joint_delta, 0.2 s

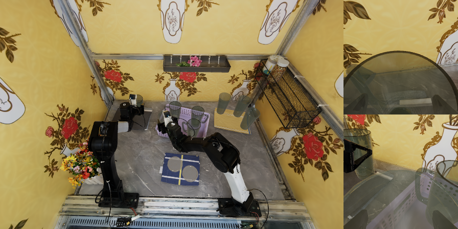R joints 48 126 75 38 23 4, 448 101 135, 88 42 -20, 43 -90 1, 80. L joints 1 117 64 39 8 5, 572 303 140, 96 -10 -25, -12 -99 -5, 79. Camera -120 16 883, 63 4 -78, 6 -100 -1

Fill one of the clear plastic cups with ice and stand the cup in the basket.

R500513483521513509499 L506550511542522471487
